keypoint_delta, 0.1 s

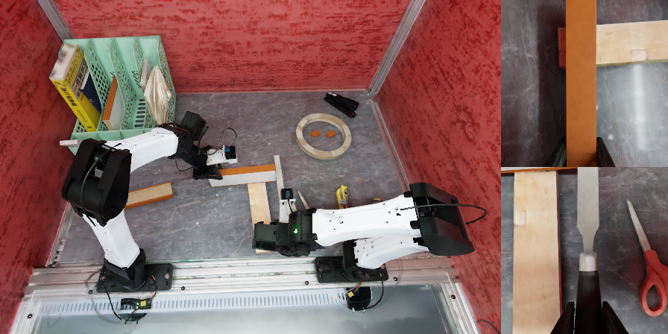R 111 774 285, 1 85 53, 100 -5 6, 22. L -93 775 462, 53 85 2, 4 -1 -100, 22. Camera 848, 1 85 53, 100 -1 0

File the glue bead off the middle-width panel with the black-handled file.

R520478503524503496481505493 L500500500499500522501500478
